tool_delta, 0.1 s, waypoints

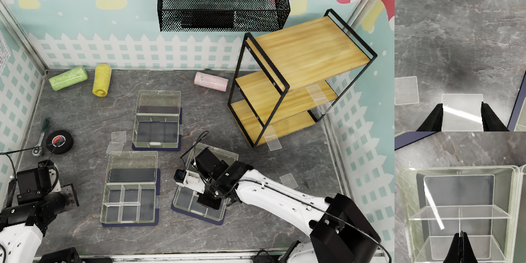R 54 809 214, -26 96 8, 31 1 95, 1. L -363 799 200, -14 90 41, 94 -1 33, 47. Camera 863, 4 88 47, 100 -4 0

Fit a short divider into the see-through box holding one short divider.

R501500506499501500499 L500499500500500499496
